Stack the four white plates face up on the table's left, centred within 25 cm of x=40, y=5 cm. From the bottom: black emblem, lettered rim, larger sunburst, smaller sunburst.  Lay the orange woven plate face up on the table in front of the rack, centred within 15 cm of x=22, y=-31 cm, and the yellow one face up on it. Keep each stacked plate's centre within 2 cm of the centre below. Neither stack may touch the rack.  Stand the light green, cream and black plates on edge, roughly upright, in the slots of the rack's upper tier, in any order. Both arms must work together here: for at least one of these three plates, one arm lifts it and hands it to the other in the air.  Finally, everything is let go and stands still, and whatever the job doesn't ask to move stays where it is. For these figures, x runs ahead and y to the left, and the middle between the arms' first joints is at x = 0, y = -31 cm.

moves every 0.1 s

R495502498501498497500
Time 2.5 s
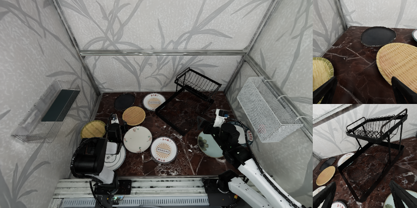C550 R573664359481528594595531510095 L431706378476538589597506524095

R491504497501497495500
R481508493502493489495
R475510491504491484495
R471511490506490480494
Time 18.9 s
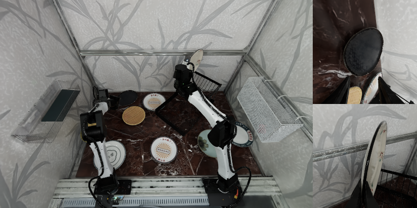C550 R549629430532510594594506468006 L428706426525566571525425561048

R494512505498497498495 L501504499
R495509504
R497507503
R499503502
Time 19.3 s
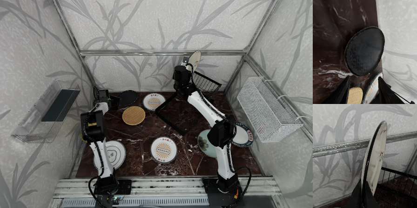C550 R547633431529512595596503471006 L429708426525566571525425561048

hold
R501497499
R501497499
R501497499
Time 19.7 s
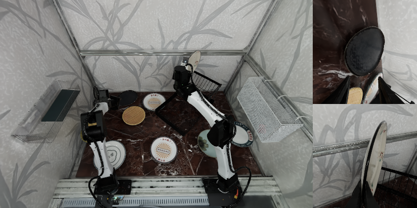C550 R547633432529511595596503471006 L429708426525566571525425561048

R501498499
R501498499
R501498499
R501498499
R501499499
R501498499
hold
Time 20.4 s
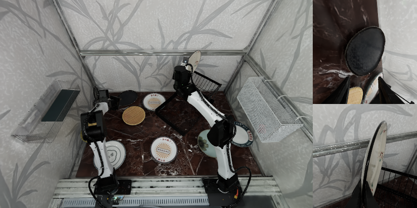C550 R547633432529511595595503470006 L429708426525566570525425562048

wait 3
R503498497500500501495 L500502501
R505498495499501501495 L501505503
R505498495 L502513506
R505498495 L504521509
R504498496 L505529512500500499500
R504498496 L507533512
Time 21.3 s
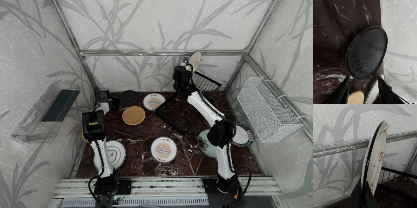C550 R548633431530511595595504469006 L430712428526567570524426562048

R504498496 L507527515
R503497496 L507517518
R503495496 L506508522
R503492496 L507506523
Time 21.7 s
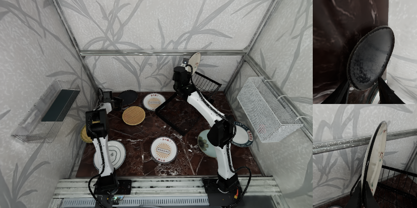C550 R548635431530513594595503469006 L431718432526567569523426563048

R503490496 L505505516
R503490497 L505505509
R502498499502500501495 L504505503500501499460
R500506501502500501495 L504505503500501499460
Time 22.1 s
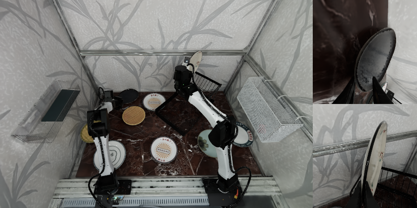C550 R549632430530512595595504469006 L431719434525568569523426563028

R499521503 L504502504502501500472
R497529504 L504498506503501500494
R497530504503500502495 L504497506503502500500
R497523504504500502495 L504497505503502501500
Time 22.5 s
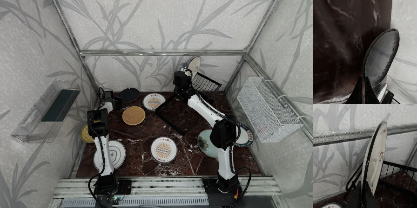C550 R549644430530515594595501469006 L431720434525568569522427565004

R498516503504500503495 L504498505503502501500
R498507502505500503495 L503497505503502501497
R499503501505500503495 L503498505503502501497
R498504501505500502495 L503498505503502501497
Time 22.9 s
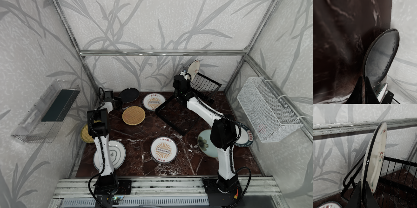C550 R549648430530514594595503469006 L431720434525568569522427565004

R497505502504499501495 L503497505503502501497
R497508502 L503498505503502501497
R497510503 L503498505503502501497
R496513503 L503497505503502501497
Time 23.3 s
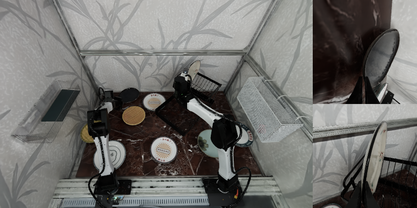C550 R550648430531511595595506469006 L431720434525568569522427565004

R496514503 L503498505503502501497
R496513503 L503497505503502501497
R496513503 L503497505503502501497
R496513503497499498495 L504497505503502501497
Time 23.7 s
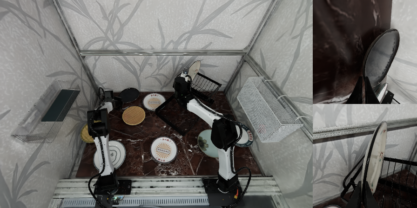C550 R550649430531510595595507469006 L431720434525568569522427565004

R495513503497499498495 L503498504503502501497
R496513503497499498495 L503498504503502501497
R496513503497499498495 L503498505503502501497
R496512503497499499495 L503498504503502501497
R496512503497499499495 L503497504503502501497
R496512503497499499495 L503498504503502501497
R496512503497499499495 L503497504503502501497
R496511503497499499495 L503497504503502501497
R497511503 L503498504503502501497
R497511503 L503498504503502501497
R497511503 L503498504503502501497
R497510503 L503498504503502501497
R497510503 L503497504503502501497
R498510502 L503497504503502501497
R499509501 L503497504503502501497
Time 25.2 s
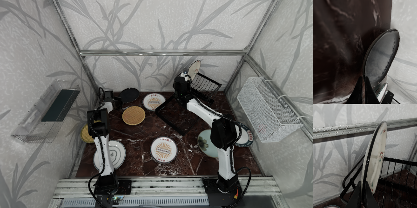C550 R550649430531510594595506468006 L431720434525568569522427565004

R499509501 L503498504503502501497
R499509501 L503497504503502501497
R499509501 L503498504503502501497
R499509501 L503497504503502501497
R499509501 L503498504503502501497
R499508500 L503497504503502501497
R499508500 L503497504503502501497
R499508500498500499525 L502501502503502501514
R499508501498500499525 L501504499503502501506
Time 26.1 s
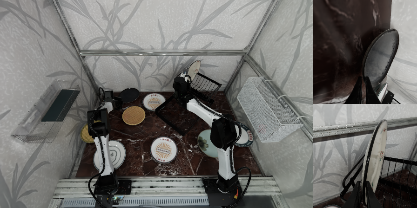C550 R550649430531511595595506468011 L431720434525568569522427564006

R500506500499500499518 L500502497504502500511
R503491497 L497503492504502500505
R503479489505501502500 L496501492504502499514
R500478483505501502500 L494501489503501499509
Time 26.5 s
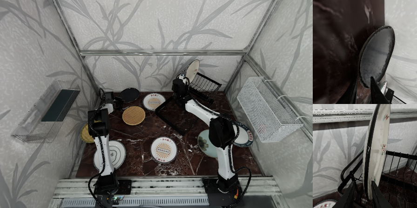C550 R549656431530515594595502470029 L433720436527562573525422557023

R497476470505501501500 L493499488502500499505
R491472460505501501500 L494499487
R492470466506501502500 L494497488
R494459466509500501500 L493495489
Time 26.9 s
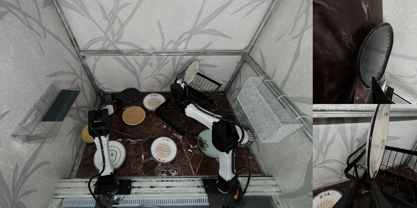C550 R544657422527516595596499473029 L434720436529559575526420554026

R500450465511499500500 L492496488497498499500
R505451469511500500500 L492497488497498499500
R504444468512497497500 L492498487496498499500
R498443465512494493500 L492497489497498500500
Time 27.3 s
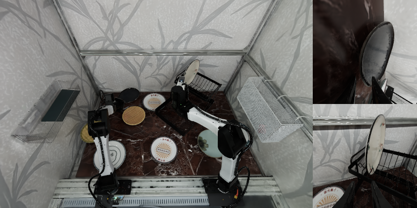C550 R543652415525513596597497475029 L434720435529560575526420554026

R495452460508491487506 L493496493497498500500
R492455459507489484506 L496498495
R491461460505488482505 L499503496
R491466461503488480500 L500506497
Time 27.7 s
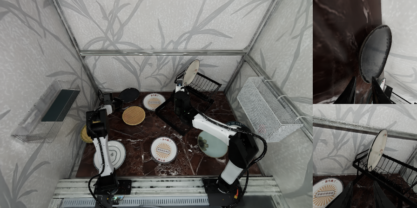C550 R540646402514509599597479488036 L432718434528560574525420555026

R490470462502487479500 L500505498
R490473462501487479500 L500504499
R491477461500487478505 L499503500
R490480461499487477505 L499502500
